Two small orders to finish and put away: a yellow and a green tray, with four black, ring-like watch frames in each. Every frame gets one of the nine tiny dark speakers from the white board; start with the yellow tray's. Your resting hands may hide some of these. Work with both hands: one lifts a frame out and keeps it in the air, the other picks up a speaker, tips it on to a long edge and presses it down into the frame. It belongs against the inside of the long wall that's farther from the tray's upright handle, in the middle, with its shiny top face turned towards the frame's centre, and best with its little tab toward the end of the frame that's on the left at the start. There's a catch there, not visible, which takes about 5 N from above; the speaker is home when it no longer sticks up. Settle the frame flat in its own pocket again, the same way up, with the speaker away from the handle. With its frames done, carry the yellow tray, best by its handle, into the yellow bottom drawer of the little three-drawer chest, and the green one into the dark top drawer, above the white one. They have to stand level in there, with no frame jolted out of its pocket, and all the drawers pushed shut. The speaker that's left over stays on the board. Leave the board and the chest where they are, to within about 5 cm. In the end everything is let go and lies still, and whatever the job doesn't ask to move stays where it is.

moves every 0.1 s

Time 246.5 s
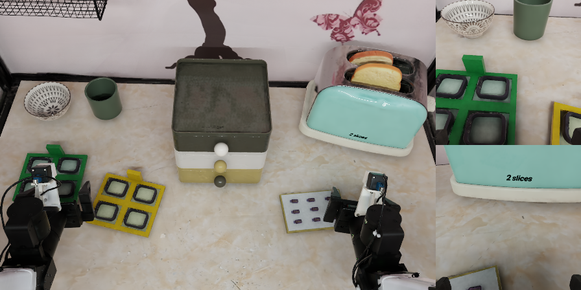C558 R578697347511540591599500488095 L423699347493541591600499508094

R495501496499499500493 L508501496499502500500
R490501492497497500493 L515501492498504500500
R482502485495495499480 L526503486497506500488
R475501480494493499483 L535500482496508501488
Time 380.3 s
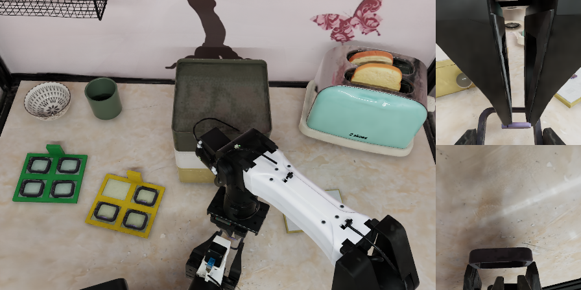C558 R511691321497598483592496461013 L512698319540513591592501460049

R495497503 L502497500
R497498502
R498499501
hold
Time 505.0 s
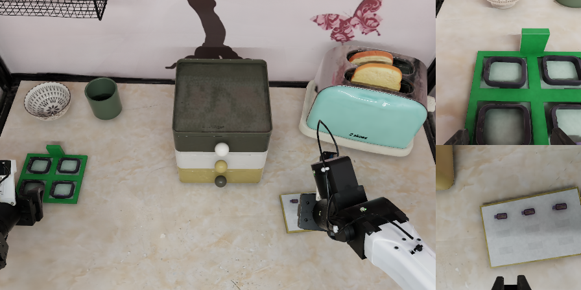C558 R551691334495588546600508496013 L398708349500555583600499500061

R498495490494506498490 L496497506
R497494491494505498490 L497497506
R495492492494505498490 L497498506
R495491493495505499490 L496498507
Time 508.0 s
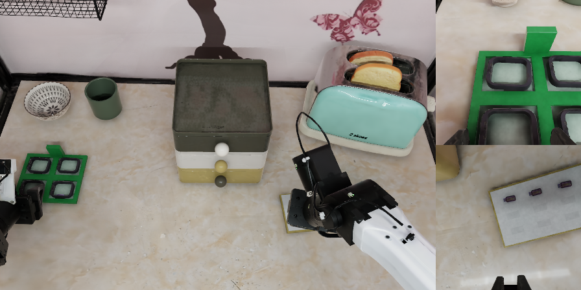C558 R545685331498593537599507487013 L397711351501555583600499500061

R476501475476511501490 L499510501
R477506467470513501490 L499506502
R480507463469514501490 L500504501
R489508466474511500490 L500501501
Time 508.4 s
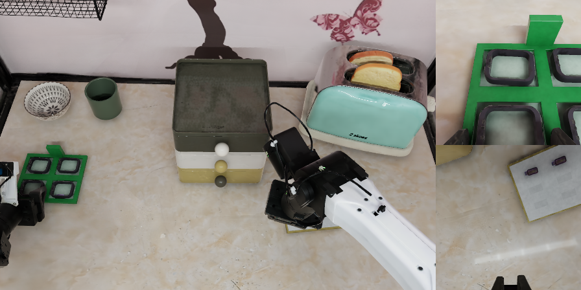C558 R536683328497598518597507476013 L397714351501555583600499500061

R491507467476510499490
R492506470478510499490
R490505473479509499490
R491505475481508499490
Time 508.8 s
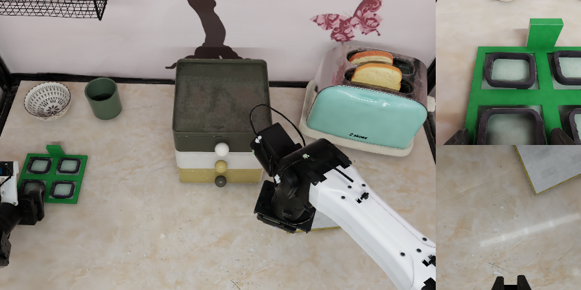C558 R531683324497600504595504468013 L396713352501554584600499500061

R497506479484505499490 L501502498
R498506481486505499490 L501503498
R498506482487504499490 L501504497
R496505483487504498490 L501503497
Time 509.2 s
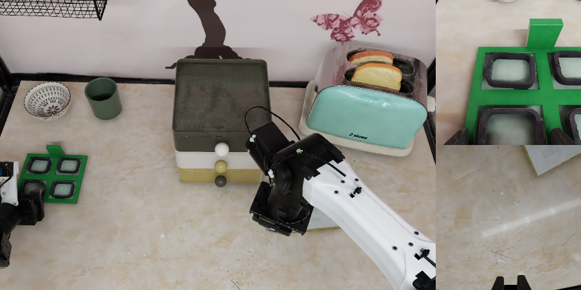C558 R529682322496600497593503464013 L397714351501554584600500500061

R495505483486504498490 L501501498
R496505483486504498490
R499506484487504498490
R501506485489503498490
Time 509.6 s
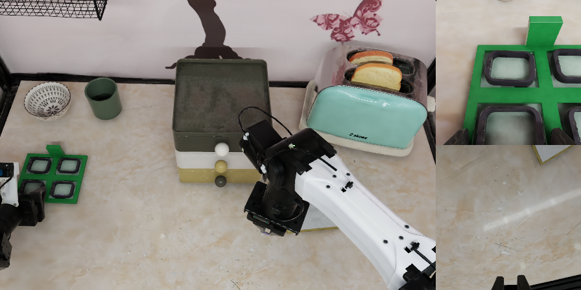C558 R527682320495599491592501461013 L397714351501554584600500500061

R502506486491502498490
R503506488492501498490
R503506489493501498490
R503506490493500497490
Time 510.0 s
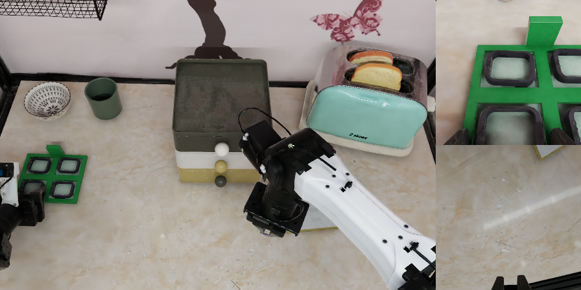C558 R527682320495599490592501460013 L397714351501554584600500500061

R504506490493500497490
R503506491494500498490
R502504494496500499490
R502502496
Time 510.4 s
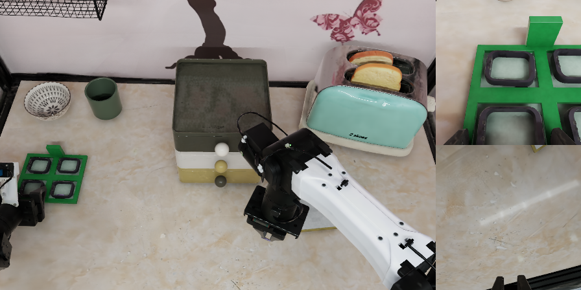C558 R527683318496599485592498460013 L397714351501554584600500500061

R502502497
R502502498
R501502499
R501502499
R501502499
hold
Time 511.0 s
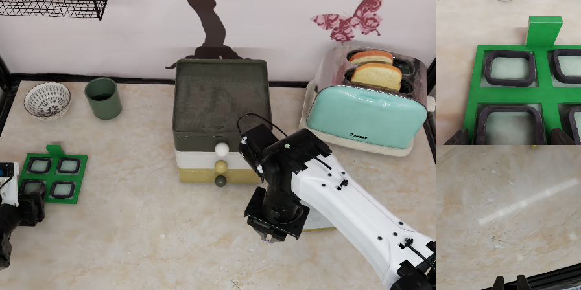C558 R528683317497599484592497460013 L397714351501554584600500500061

hold
hold
hold
L500500500500500499490
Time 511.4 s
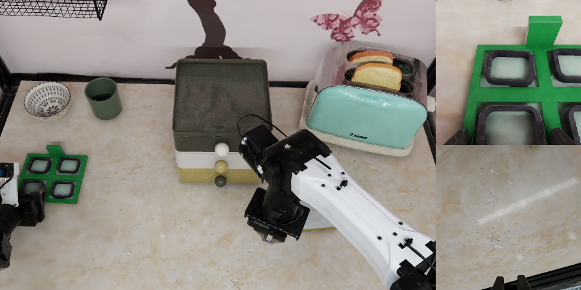C558 R528684317497599484592497460013 L397714351501554584600500500059

L500500500500500499490
L500501500500500500482
L500501500500500500487
L500501500500500500485
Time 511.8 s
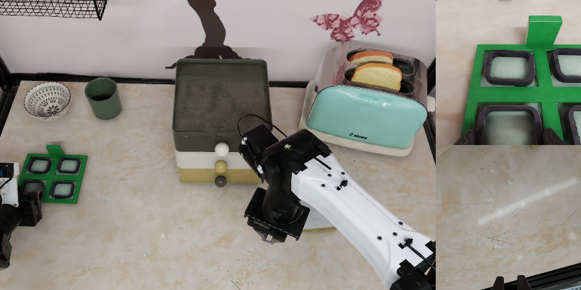C558 R528684317497599484592497460013 L397714351501554584600499500049

L500501500500500500485
L500496500500500500485
L500492500
L500482497
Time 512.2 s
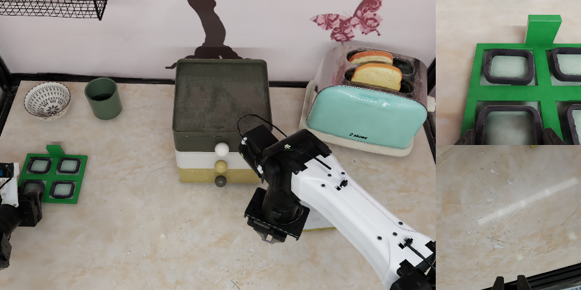C558 R528684317497599484592497460013 L397714350501555583600499500049

L499472495
L505465493
L512466490502501500490
L526479488502503499490
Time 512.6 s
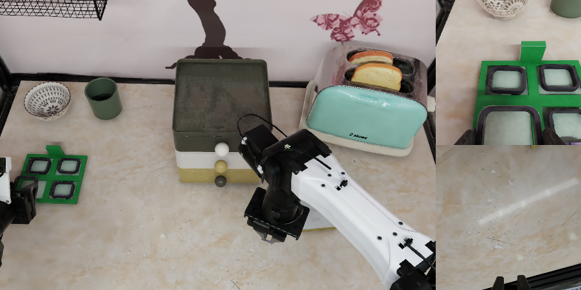C558 R528684317497599484592497460013 L398703348500553585600500500049

L536491487502504498490
L536497491502504498490
L534495493504503499490
L531489497508501500490
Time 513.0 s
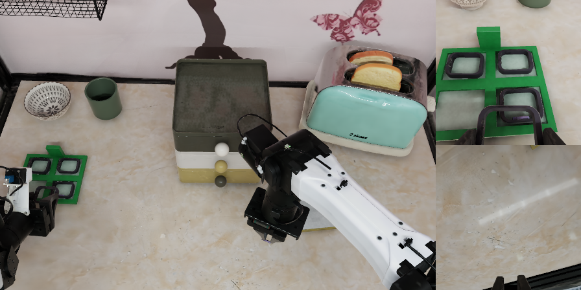C558 R528684317497599484592497460013 L412704342508554583600496492049

L533486498510501501490
R498500501 L534484499511501501490
R496500502 L533482500512500501490
R494501503 L532480501512499501490
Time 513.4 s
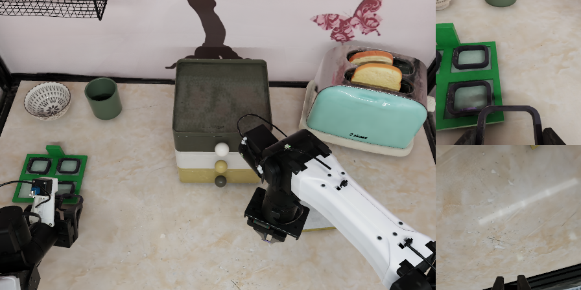C558 R528684317497599484592497460013 L426705338514551585599496486049

R491501504 L532481501512499500490
R490501505 L532481500513498500490
R489499505 L531482500512498500490
R490499505 L532481500512498499490
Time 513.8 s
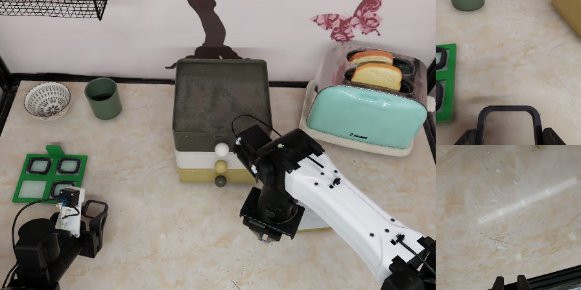C558 R526685318497599484592496461013 L440705334520548586598496480049

R489499506 L532479501513498499490
R490500505 L532479501513497498490
R490500505 L532481500513497498490
R490500504 L532483500512497497490
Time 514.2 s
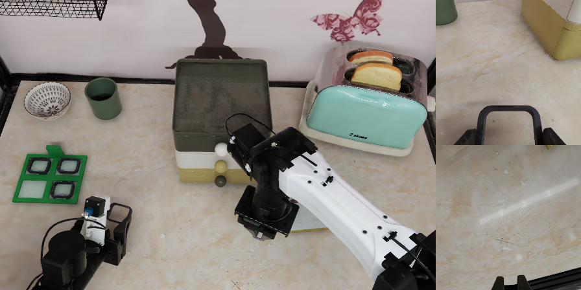C558 R523685319497599484592497461013 L454702331525541588596498474049

R490499505 L531486499511496497490
R489500504 L532486499511496497490
R489500504 L533485499511496497490
R489500504 L531485500511496496490
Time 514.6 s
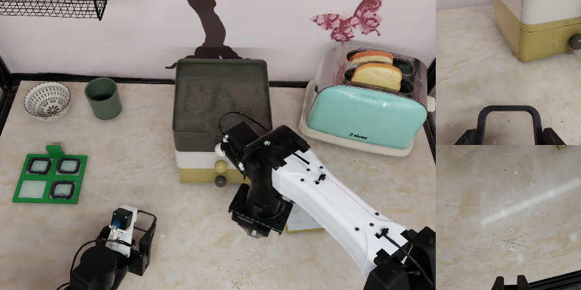C558 R521686320497599485592497461013 L467703327529537588595499469049

R490500504 L533483501511496496490
R490501503 L536481503512496495490
R491501502 L537479503512497494490
R491501501 L537480502512497494490
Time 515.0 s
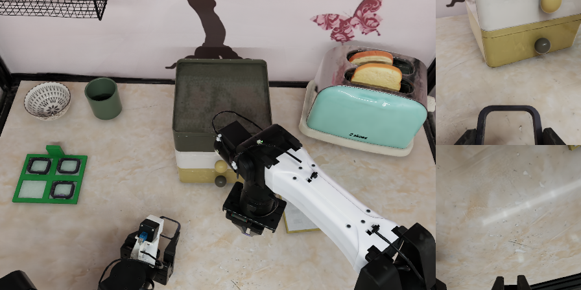C558 R518686321496599485592497461013 L480702324533532589594501465049

R491501501 L537482501511497494490
R491501502 L538483500510497494490
R491502502 L539484499510497493490
R491503501 L539485499510497494490
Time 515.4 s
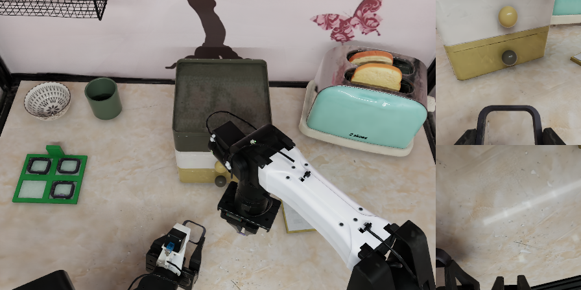C558 R516687322497599485592497461013 L494701321537525589592502461049

R492503500 L536487498509498494490
R493501501 L523488501507497495490
R493501502 L518488502506496495490
R493501502 L517490502506496496490
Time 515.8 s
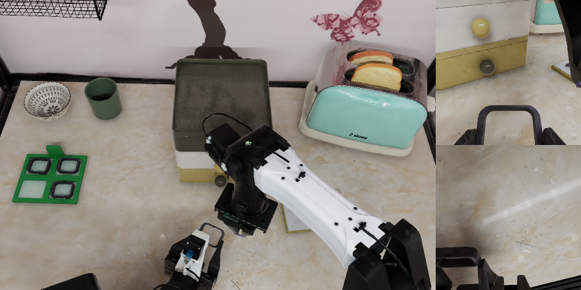C558 R515688321497599484592496461013 L503699320539520590592501460049

R493502502 L520492501506498496490
R492502502 L519493500505498497490
R492502503 L514493501505498497490
R493501503 L512492501505498497490
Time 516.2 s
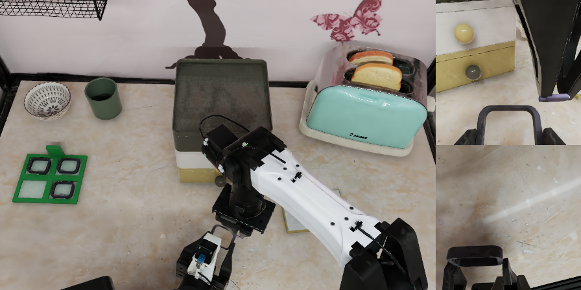C558 R514689321497599484592496461013 L508699319541518590591501459049

R492502503 L511494501504498498490
R491502503 L511494501504498498490
R490504503 L512493502504498498490
R490504503 L511495502504498498490
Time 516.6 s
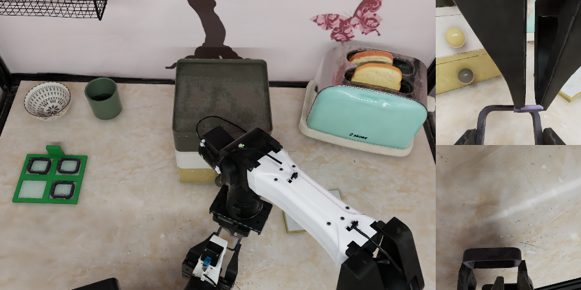C558 R512690321497599484592496461013 L511698318542516589591501458049

R492502503 L507496502503497499490
R494501503 L505496502503497499490
R495499503 L503496503503497499490
R495499503 L503496503503497499490
